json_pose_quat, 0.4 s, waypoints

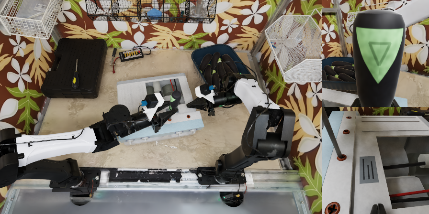R 245 -171 180, -2 93 -37, 100 3 3, 0. L 182 -89 288, 40 -91 1, -91 -40 -1, 29. Camera -113 -36 834, 48 -2 -88, -2 -100 1
{"right": {"position": [0.245, -0.171, 0.180], "rotation": [0.395, -0.572, -0.598, -0.399], "gripper": 0.000}, "left": {"position": [0.182, -0.089, 0.288], "rotation": [0.386, 0.587, -0.386, 0.598], "gripper": 0.029}}

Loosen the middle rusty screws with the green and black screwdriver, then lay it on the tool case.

{"right": {"position": [0.238, -0.175, 0.163], "rotation": [0.386, -0.584, -0.612, -0.368]}, "left": {"position": [0.191, -0.086, 0.282], "rotation": [0.224, 0.674, -0.236, 0.663], "gripper": 0.000}}
